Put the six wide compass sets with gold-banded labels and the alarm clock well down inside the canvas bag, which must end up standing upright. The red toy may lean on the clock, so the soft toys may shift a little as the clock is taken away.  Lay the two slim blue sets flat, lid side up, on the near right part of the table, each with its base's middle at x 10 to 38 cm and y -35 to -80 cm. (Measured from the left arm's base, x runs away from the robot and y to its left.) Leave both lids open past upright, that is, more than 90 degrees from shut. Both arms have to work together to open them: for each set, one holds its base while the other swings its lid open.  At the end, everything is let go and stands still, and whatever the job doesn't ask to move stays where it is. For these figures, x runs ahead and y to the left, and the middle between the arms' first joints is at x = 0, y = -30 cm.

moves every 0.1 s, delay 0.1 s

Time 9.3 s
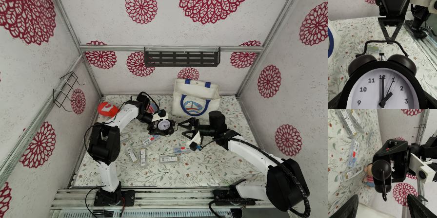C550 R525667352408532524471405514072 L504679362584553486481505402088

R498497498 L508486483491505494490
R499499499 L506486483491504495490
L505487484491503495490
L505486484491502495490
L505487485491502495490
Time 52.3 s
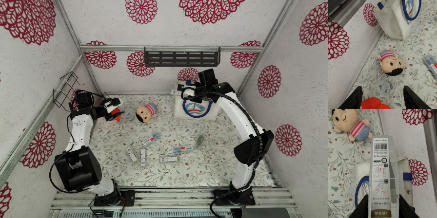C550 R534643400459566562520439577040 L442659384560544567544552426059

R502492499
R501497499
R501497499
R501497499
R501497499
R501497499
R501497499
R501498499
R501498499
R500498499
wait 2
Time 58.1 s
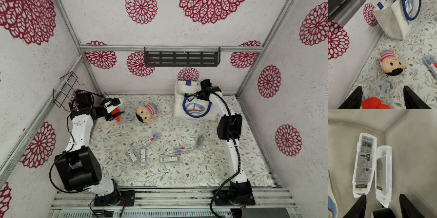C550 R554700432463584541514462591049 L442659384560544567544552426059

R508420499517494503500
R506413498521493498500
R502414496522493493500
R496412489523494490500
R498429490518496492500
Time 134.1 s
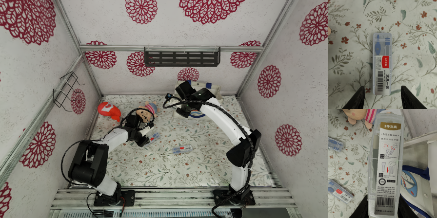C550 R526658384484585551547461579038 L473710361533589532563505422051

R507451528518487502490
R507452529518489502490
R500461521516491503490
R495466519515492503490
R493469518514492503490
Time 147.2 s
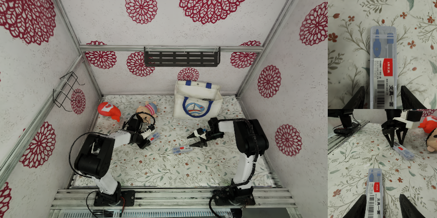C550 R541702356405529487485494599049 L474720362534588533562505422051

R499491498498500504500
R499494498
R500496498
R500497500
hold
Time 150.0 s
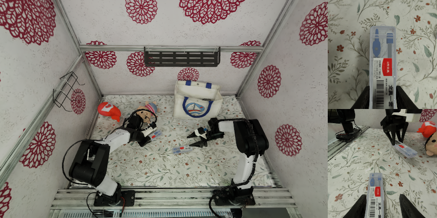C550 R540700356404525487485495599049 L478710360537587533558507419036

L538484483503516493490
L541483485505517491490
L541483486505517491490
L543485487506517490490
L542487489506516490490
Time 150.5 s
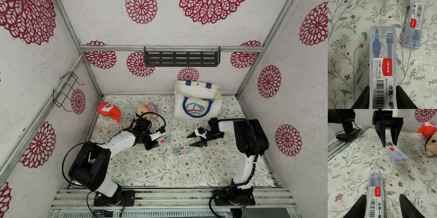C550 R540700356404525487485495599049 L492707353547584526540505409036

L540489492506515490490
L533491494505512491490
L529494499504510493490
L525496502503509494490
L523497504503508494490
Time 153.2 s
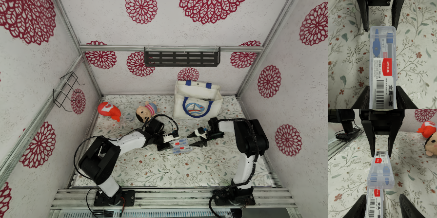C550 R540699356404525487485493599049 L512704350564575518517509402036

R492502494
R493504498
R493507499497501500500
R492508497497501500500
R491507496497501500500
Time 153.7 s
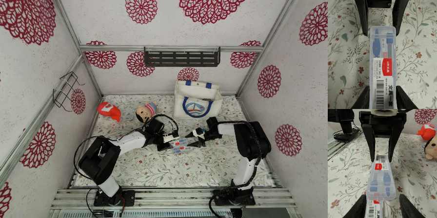C550 R537699355404525488485492599049 L512704350564575518517509402036

R493506497
R496504498
R498503499
R499503498
R499504497
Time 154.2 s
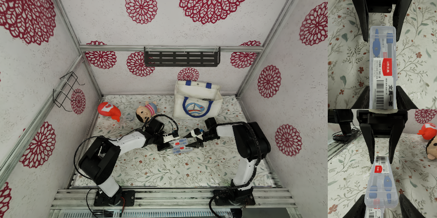C550 R534699355404524488486493599049 L512704350564575518517509402036

R500504496
R500504497
R500502498
hold
hold
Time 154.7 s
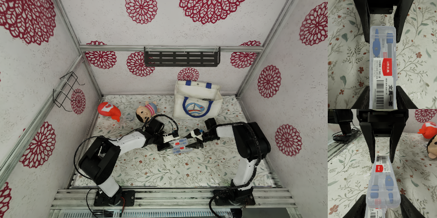C550 R534700354404525488486494599049 L512704350564575518517509402036

hold
hold
hold
R500500500500500500460
R500500500500500500460
R500500500500500500461
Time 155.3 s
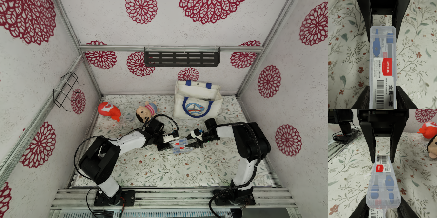C550 R534700354404525488486494599039 L512705349564575518516509402036

R500500500500500500462
R500500500500500500462
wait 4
L500499500498500500490
L500499500496500500490
L500499500494501500490
L500498500492501499490
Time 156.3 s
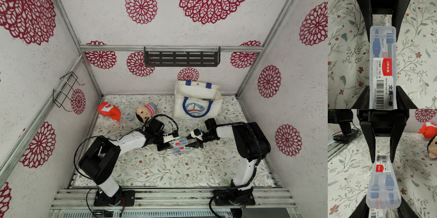C550 R534700354404525488487495599039 L512704349564575517516508402036

L499498500490502499490
L499498500489502498490
L499497500488502498490
L499497500488502498490
L499497500487502498490
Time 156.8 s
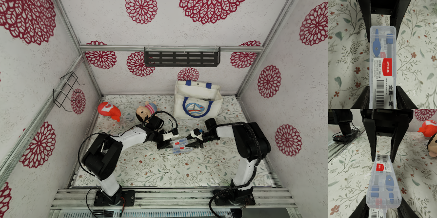C550 R534700354404525488487496599039 L512704350565576507514498401036

L499496500486503497490
L499496500485503497490
L499496501484503497490
L499496501484503497490
L499496501484503497490
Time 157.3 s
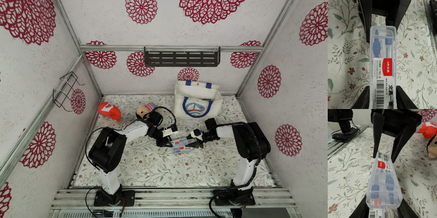C550 R534701354404525489486492599039 L512703350567574492509481402036

R500499499497500501490 L499496501484502497490
R500499498496500501490 L499496501483502497490
R500499499496500501490 L499496501483502497490
R499498499497500501490 L499496502482503497490
R499498499497500501490 L499496502482502497490
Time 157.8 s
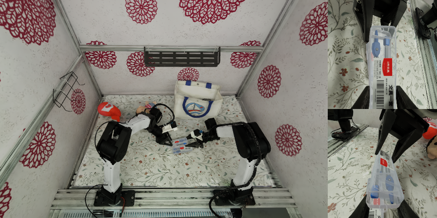C550 R534701354404526489486491599039 L512702351568569474504462408036

R499498499497500501490 L499496502482502497490
R499499499 L499496502482502497490
R499499499 L498496502482502497490
R499498499 L498496501482502497490
R498499498 L498496501483501497490
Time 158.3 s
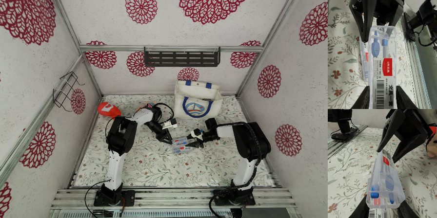C550 R535701355404526489487494599039 L512701352568560458498444417036

R498499498 L498497500485501497490
R498499498 L498498500487500497490
R498499498 L498498500491499498490
R498499498 L499499501493498498490
R498499499 L499499501495498498490
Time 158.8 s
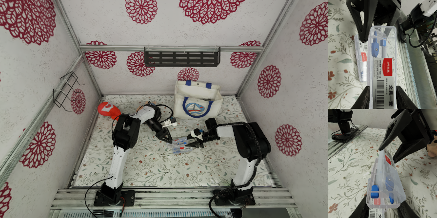C550 R535701355404526489487494599039 L511700352567554449495435424036

L500499502496498498490
L500499502497498498490
L501500502497498498490
L501500502498498498490
L501499502
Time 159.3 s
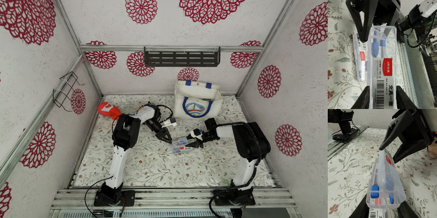C550 R534701354404525488486495599039 L511700352567552448495433426036

L501499503
L501498503
L501498502
L501498502
L501499502
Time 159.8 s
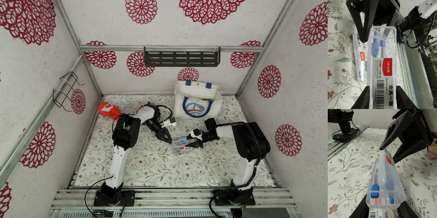C550 R534701354404525488486494599039 L511700352568551448495432427036

L501499501
hold
hold
L501499500500500500521
L501499500500500500521
L501499500500500500520
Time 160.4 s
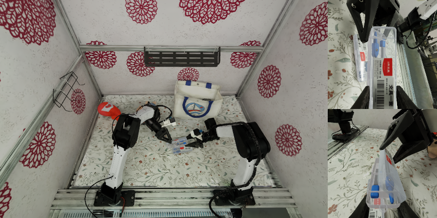C550 R534700354404524488486494599039 L511700353570550449495432427046

R502503502 L498502495499502503500
R503504502500501497490 L498503494500503504500
R503504502500501497490 L497503494500503504500
R502504502500501497490 L497503494500503503500
R502504503501502497490 L497506494505502504500
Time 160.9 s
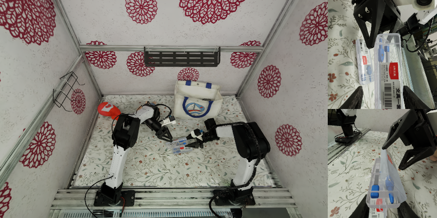C550 R534700353403522487485494599039 L512699354572548450495432427057

R502503504501502498490 L498507494510500505500
R502503503 L498509494517498506500
R501502502 L499506497524497507500
R501501502 L501502503529495505500
L503501507531494504500
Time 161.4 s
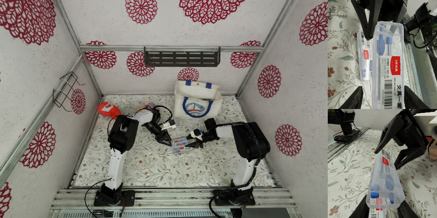C550 R534700354404524487486494599039 L511704350569558457500440420057

L504502508528494503500
L505502510526494503500
L504500511519495502500
L503497509512496501500
L500493516508497500500
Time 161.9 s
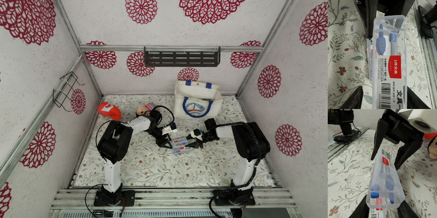C550 R534700354404524488486495599039 L512706350568570477506464407057

L497491522505498500500
L496490528505499500500
L494490534505499499500
L491496531503499500500
L489499525
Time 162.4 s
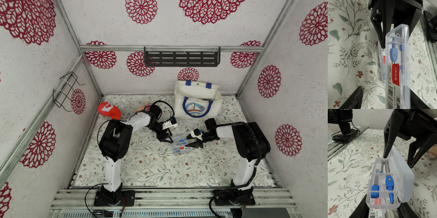C550 R534701354404524489487494599039 L512703360569570483508469405057

L492500513
L494500505
L491487502
L489474501
L486462504
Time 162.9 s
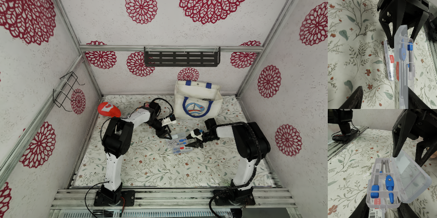C550 R534701354404524489487494599039 L511702364568570481507467406057

L485452507
L488459505503501500500
L490471500
L493484492
L494489491
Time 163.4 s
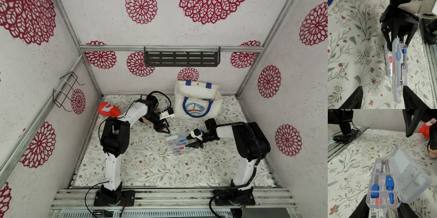C550 R534701354404525488487495599039 L508692367568571482508468405057

L496489494
L496489496
L497489497
L497492498
L498497499
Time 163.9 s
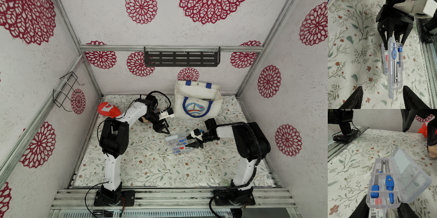C550 R534701354404525488487495599039 L507690366568571482507469405057

L498502500
L499504500
L499504500
L500504500
L500504499
L500504500
L500503500
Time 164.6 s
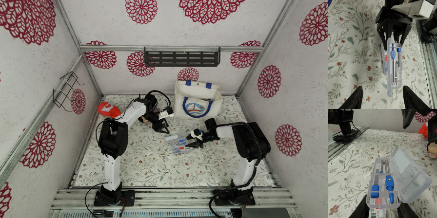C550 R534700354404524488487495599039 L507689366568571482507470405057

hold
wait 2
R511502503499504500490 L512509496503499503500
R522504506498509500490 L523517490506499506500
R525505507497511500490 L527519489507498507500
R532502511498514500490 L536513489512498507494
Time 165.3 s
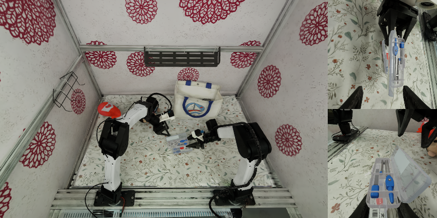C550 R537701354403524491490496599039 L508695363565574482508469405057

R532499514498514500490 L537508495515496506494
R535497514498516499490 L539508497517495506500
R528498512498513499490 L531504501514495504500
R528501511498513499490 L532507499513494504500
R529504514499514499490 L533510495512494505500
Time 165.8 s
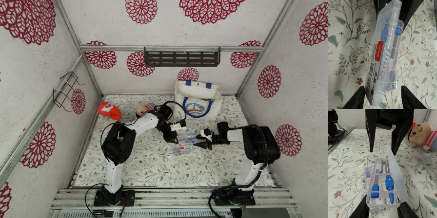C550 R549701357403524508508498600039 L521702357556582491510482402052

R534506516499516499490 L538514490513494507500
R528503516501513498490 L532511489510495505500
R532504520503514498490 L533514484508496505500
R537507523504516497490 L536520477505497506500
R539508523504517497490 L535523472503498506500
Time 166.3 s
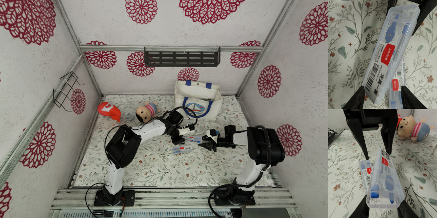C550 R558704357405524521522504597039 L531706358549586513519504402052

R534515523504515497490 L526522472498500505500
R529520526505513496490 L516518472494502503500
R524524526506510496490 L510515470490503502500
R519526522505508496490 L509513469490504502500
R513519516503505496490 L508512473491504501500
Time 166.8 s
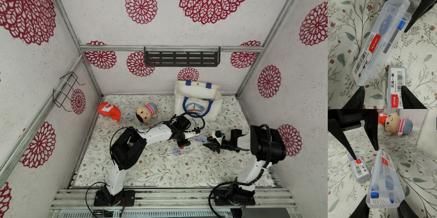C550 R567709360409523533535503594039 L537710356545587520521511403052

R508515510501503496490 L505508487495501500500
R507511507499503497490 L503505495497500499500
R506510507498503497490 L501503500
R506511506498503497514 L501500502
R506511506498503497510 L502499503
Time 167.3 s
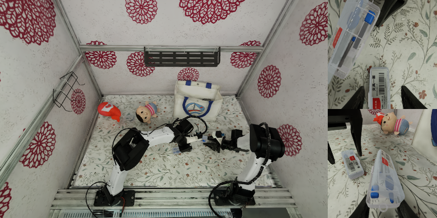C550 R568710362409522535536498593039 L539712349545589512518504402052

R506510505497503497509 L502499503
R505508503497503498500 L501498503
R503505502498502498500 L502498503
R501503500 L501498503
R500502499 L501498503
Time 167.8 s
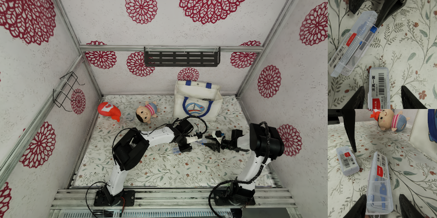C550 R569713364411525537538499592049 L539712349545589512518504402052

L501499502
R510496494 L500499502
R521492490
R525482488500500501500
R519475485500500502500
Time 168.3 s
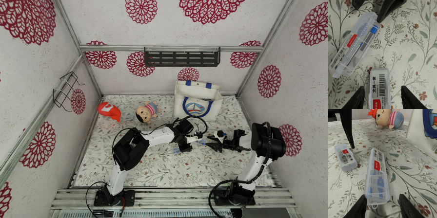C550 R575713364412527539541499591049 L539712350545588512518504402052

R507474482500498503500
R500471484501498503500
R499472490502499503500
R500472493502500503500
R500474495502500503500
